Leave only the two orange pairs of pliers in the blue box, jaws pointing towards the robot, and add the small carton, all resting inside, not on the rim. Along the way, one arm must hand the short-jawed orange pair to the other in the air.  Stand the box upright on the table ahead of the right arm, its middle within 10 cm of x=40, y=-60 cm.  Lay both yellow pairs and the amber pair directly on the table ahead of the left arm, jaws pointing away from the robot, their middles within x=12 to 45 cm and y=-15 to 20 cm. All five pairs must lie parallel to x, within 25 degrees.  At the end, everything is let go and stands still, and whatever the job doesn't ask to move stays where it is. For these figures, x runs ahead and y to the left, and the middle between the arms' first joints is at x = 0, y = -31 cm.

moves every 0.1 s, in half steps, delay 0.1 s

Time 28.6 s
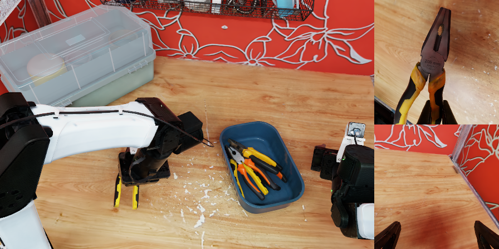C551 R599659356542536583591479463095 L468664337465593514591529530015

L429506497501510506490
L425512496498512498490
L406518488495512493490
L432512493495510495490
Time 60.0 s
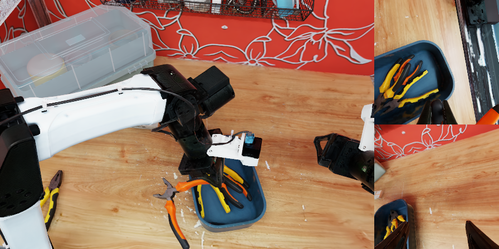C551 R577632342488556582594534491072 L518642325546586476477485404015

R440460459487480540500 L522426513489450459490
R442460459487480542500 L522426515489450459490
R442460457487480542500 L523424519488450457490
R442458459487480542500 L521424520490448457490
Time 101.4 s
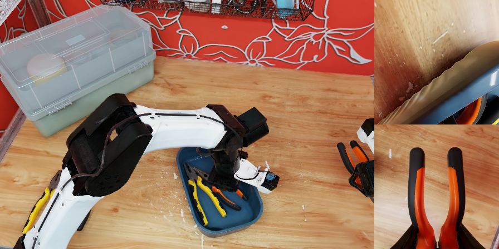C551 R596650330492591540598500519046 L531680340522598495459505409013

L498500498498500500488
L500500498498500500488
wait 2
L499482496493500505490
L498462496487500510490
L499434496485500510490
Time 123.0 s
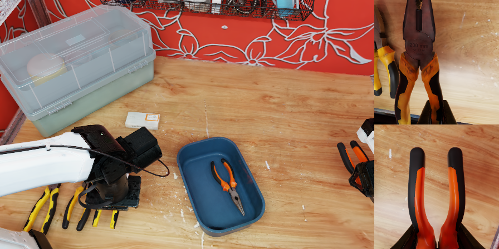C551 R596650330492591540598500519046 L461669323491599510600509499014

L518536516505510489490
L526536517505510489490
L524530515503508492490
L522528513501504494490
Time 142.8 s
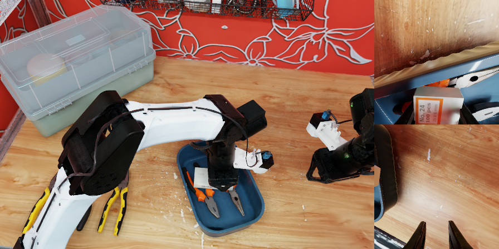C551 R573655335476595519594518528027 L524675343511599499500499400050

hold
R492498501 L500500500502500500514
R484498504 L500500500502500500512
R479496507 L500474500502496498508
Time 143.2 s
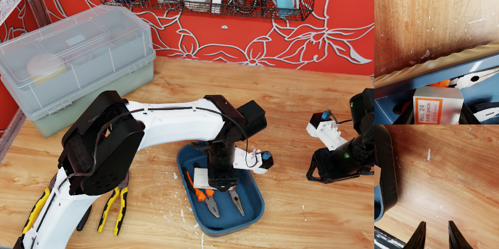C551 R573655335476595519594518528027 L524675343511599500500500400057

R475496509 L502448500501494496500
R474494514 L490424499501490496500
R472494518 L480400501503488494500
R472492520 L460390503507478489500
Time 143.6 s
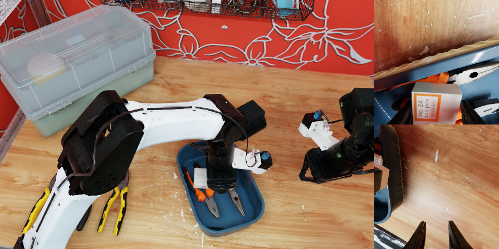C551 R568655335475595518594519530027 L523674343510600499501499400062

R473492524 L442390503508470485500
R477492525501506496500 L435412498506468487500
R477494527499506496500 L431432497505468489500
R479496525499506496500 L431444499505468489500
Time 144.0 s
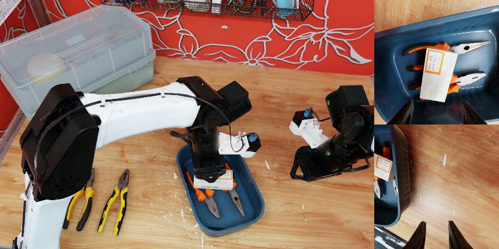C551 R563654336475595518593519530027 L514660343514599504513502401062

R479494525500506498500 L425446500505468489500
R485496522 L446450503507474489500
R483496524 L448446505508474487500
R479498525 L444450501508474487500
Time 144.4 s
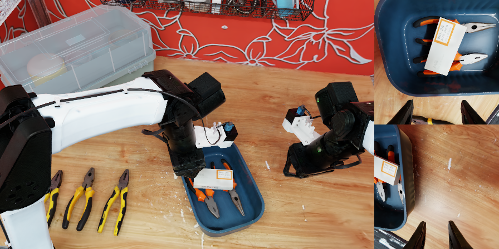C551 R560654337475595518594519529027 L502655343516598507526503404062

R471500526 L427450497506470487500
R479498525 L446452501507476489500
R479498525503504496500 L444454501508474487500
R477498527503504496500 L437462498507474489500
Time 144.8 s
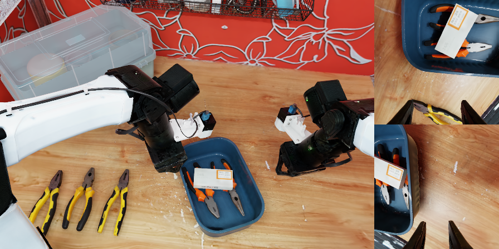C551 R556654338475595517594519530027 L492649343519597512538504408062

R471500528503504496500 L417464495505468489500
R479500527502506498500 L443462499505476489500
R479500527502506498500 L443466495505474489500
R478500529504506498500 L436476492505472489500
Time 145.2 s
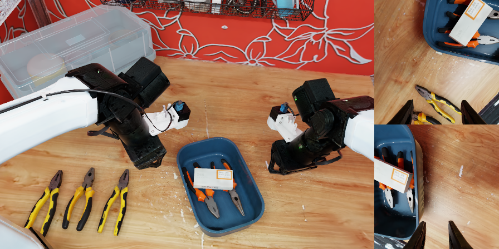C551 R552654340475595517594519530027 L481645344521596518550505414062

R470502530 L418478490505468489500
R466504531 L414470493506466485500
R468504530504506498500 L417470495506466485500
R470504530504506498500 L424476490504468485500
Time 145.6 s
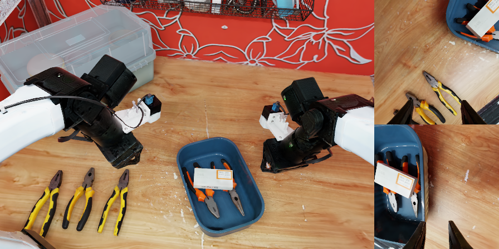C551 R548655341475595517594519530027 L467642344521595524564505424062

R477500527504506498500 L450484488500478488500
R481500527504506498500 L462484487501484490500
R483500526504504498500 L468486490501486490500
R483502526 L466488488503488490500
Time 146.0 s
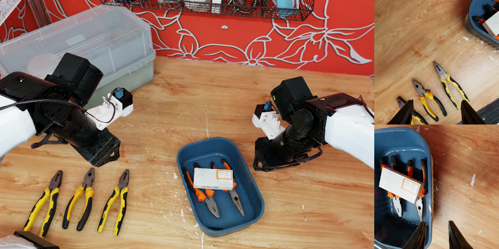C551 R544656342475595518594519529027 L457641344521593529575504434061

R485502524 L472486489503490492500
R487502522 L480486488503494492500
R489500522 L487488492503496492500
R489500522 L489490491503496492500
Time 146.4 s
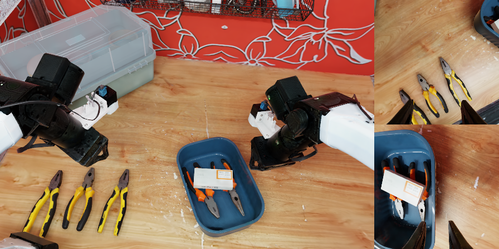C551 R542656343475595517594519530027 L451640344520593531580503440061

R489500522 L489490491503496494500
R489500522 L491488491503498494500
R489500522 L489488491503498494500
R493500521 L495490493501500494500
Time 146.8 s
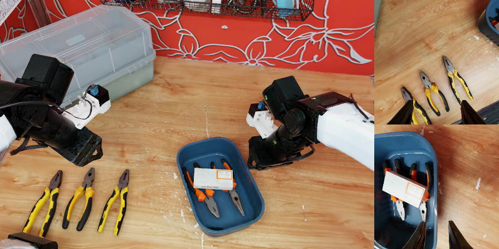C551 R541656343475595517594519530027 L448639343520592533582502443061

R494500519 L501490492501502494500
R496500519 L507492493501502494500
R496500519 L507490493503502496500
R496500519 L507490495
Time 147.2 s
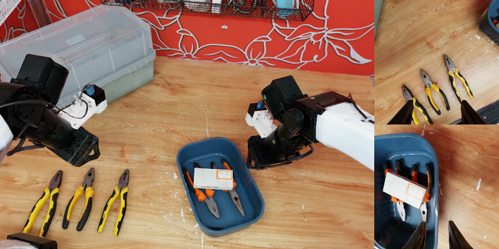C551 R540656344475595518594519529027 L447639343521592532582501443061

R496500515 L507490495
R497500508 L507492495
R499498504 L505496495
L504498498
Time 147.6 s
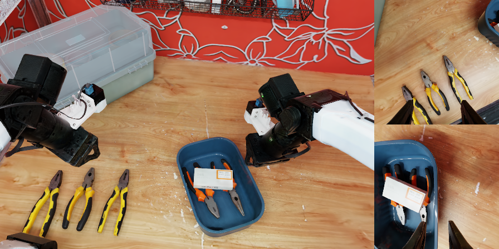C551 R540656346476595519594518529027 L447638343522592534582501443061

hold
hold
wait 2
R496520499
R492538499
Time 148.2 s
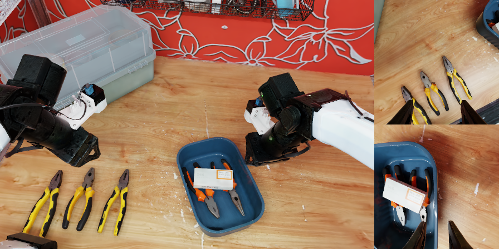C551 R540656346476595520594518528027 L447638342522591534582501443061

R488556498498498500500
R491568491
R495552491
R495544495
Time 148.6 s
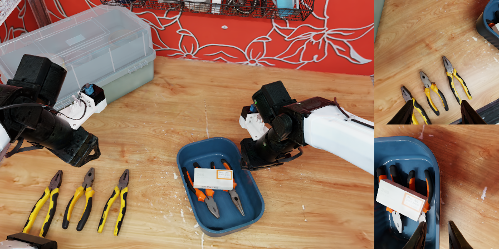C551 R538663346476595518594518529027 L447638342522591534582501443061

R496538497
R497542494
R501538490
R501532490
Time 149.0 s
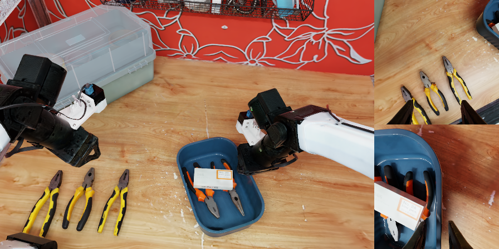C551 R537667347476595519594518530027 L447638342523591534582501443061

R501528492
R501530490
R502534488
R502534486
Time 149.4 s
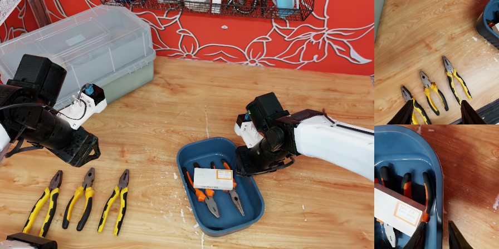C551 R536670347475595520594518530027 L447638342523591534582501443061

R504532485
R504524487
R505520489
R505516489
